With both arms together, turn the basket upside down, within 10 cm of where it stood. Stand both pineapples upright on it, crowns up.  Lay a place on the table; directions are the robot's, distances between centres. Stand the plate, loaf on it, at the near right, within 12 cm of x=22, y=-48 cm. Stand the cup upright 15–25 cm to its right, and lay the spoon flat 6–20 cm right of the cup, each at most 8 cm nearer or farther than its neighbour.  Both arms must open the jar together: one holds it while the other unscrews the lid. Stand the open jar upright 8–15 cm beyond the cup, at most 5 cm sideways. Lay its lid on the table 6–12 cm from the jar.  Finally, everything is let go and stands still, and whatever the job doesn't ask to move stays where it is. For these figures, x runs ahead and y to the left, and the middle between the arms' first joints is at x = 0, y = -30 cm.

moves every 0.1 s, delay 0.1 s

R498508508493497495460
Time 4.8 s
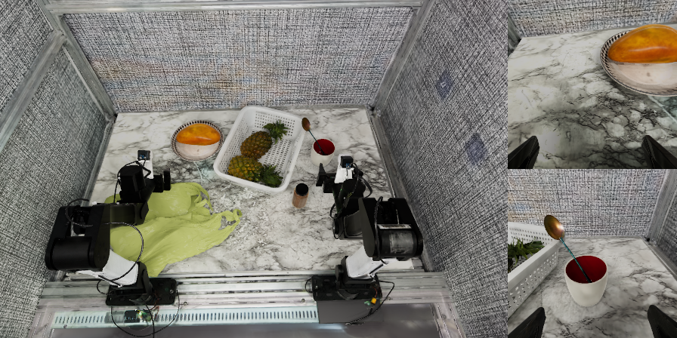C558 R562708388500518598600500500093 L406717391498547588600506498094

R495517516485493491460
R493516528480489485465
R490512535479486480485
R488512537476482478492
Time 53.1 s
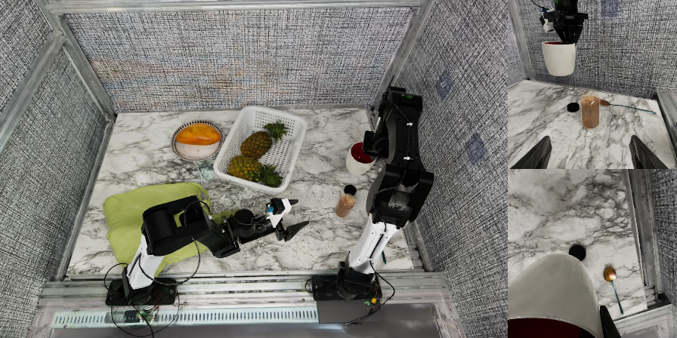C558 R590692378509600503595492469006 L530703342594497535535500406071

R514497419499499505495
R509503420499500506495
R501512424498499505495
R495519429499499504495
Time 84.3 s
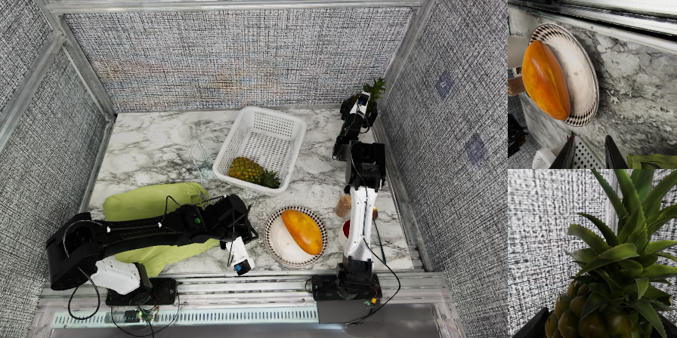C558 R600704460548486587588500452086 L493714326559580512422560482027

R499528500
R499530499497500500490
R499526499
R499519499
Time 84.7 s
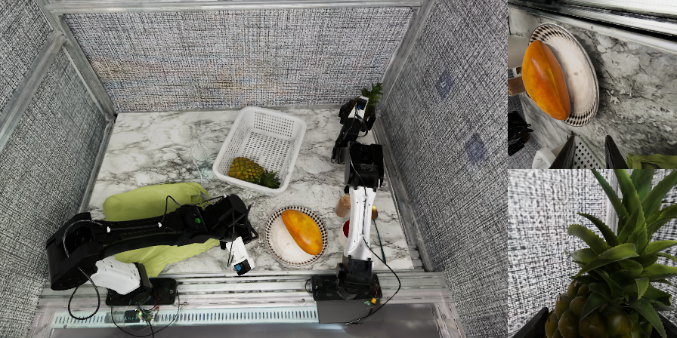C558 R600711460548488587588500452086 L493714326559580512422560482027

R499514500
R499511500
R499509500
R499507499
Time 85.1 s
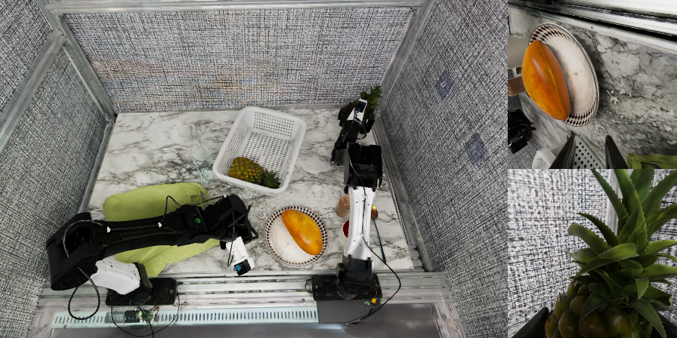C558 R600714460548488587588500452086 L493714326559580512422560482027

R499507499
R499508499
R499508500
R499508500
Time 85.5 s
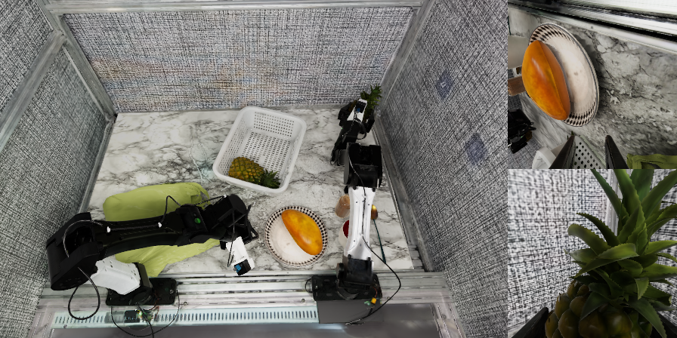C558 R600714460548487587588500452086 L493714326559580512422560482027

R499506500
R499503500
hold
hold
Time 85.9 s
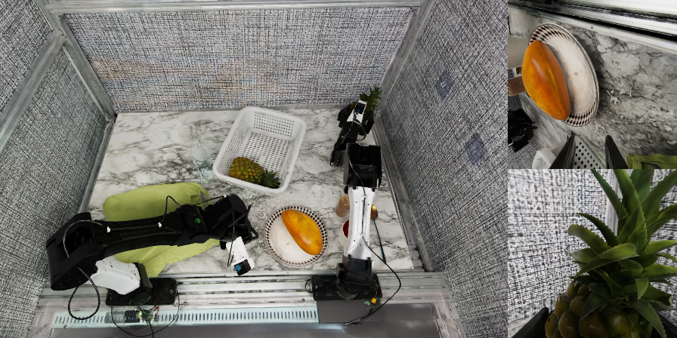C558 R600715460548488587588500452086 L493714326559580512422560482027

R499500500499500500514
R499500500499500500508
R499501500499500500507
R499502500
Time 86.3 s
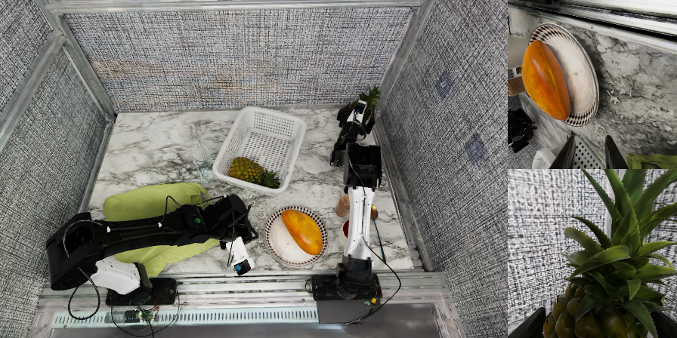C558 R600715460548487587588500452092 L493714326559580512422560482027

R499502500
R500502500
R500502500
R500502500
R500502500
R500502500
R500502500
hold
